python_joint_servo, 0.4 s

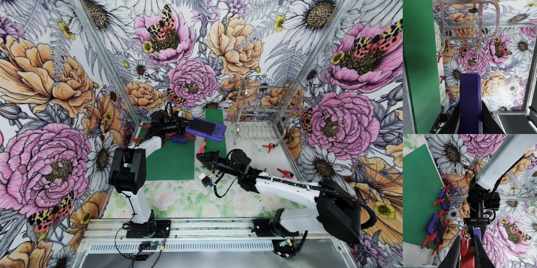R joints 49 82 42 37 -17 -89, 252 62 260, 40 91 -7, 6 5 100, 18. L joints -6 111 73 38 72 -91, 452 99 277, 22 -97 -1, -1 -1 100, 22. Camera -65 58 796, 65 -1 -76, -1 -100 0
right.servo_j([0.856, 1.435, 0.728, 0.641, -0.302, -1.557])
right.gripper.move(0.018)
left.servo_j([-0.100, 1.929, 1.281, 0.667, 1.250, -1.585])
left.gripper.move(0.022)

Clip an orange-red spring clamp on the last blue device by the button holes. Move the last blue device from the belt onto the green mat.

right.servo_j([0.840, 1.425, 0.731, 0.697, -0.332, -1.562])
right.gripper.move(0.000)
left.servo_j([-0.100, 1.932, 1.280, 0.667, 1.250, -1.585])
left.gripper.move(0.000)
